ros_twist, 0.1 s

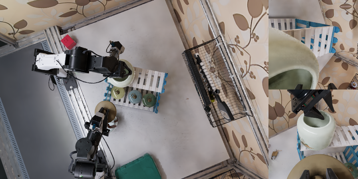R 193 4 421, 61 70 -38, 76 -65 1, 20. L 339 128 393, 59 -31 -75, 66 -35 66, 30. Camera 326 3 1296, 2 5 -100, 93 -36 0

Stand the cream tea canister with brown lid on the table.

right_twist: {linear: {x: 0.000, y: 0.000, z: 0.000}, angular: {x: 0.00, y: 0.00, z: 0.00}}
right_gripper: {position: 0.000}
left_twist: {linear: {x: 0.022, y: -0.013, z: -0.030}, angular: {x: 0.00, y: 0.00, z: 0.00}}
left_gripper: {position: 0.030}
